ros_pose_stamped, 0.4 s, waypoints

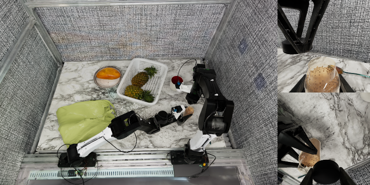R 297 -349 132, 2 -1 -100, 82 -57 2, 42. L 253 -335 71, 33 -94 11, -94 -33 0, 50. Camera -183 -37 961, 55 0 -84, -2 -100 -1
right_pose: {position: {x: 0.2975, y: -0.3492, z: 0.1323}, orientation: {x: 0.887, y: 0.461, z: 0.006, w: 0.011}}
right_gripper: {position: 0.0422}
left_pose: {position: {x: 0.2535, y: -0.3353, z: 0.0708}, orientation: {x: 0.543, y: -0.386, z: 0.608, w: 0.432}}
left_gripper: {position: 0.0497}

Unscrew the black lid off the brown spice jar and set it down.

right_pose: {position: {x: 0.3355, y: -0.3682, z: 0.1074}, orientation: {x: 0.978, y: 0.209, z: 0.006, w: 0.008}}
right_gripper: {position: 0.0273}
left_pose: {position: {x: 0.2534, y: -0.3353, z: 0.0708}, orientation: {x: 0.542, y: -0.386, z: 0.608, w: 0.432}}
left_gripper: {position: 0.0299}
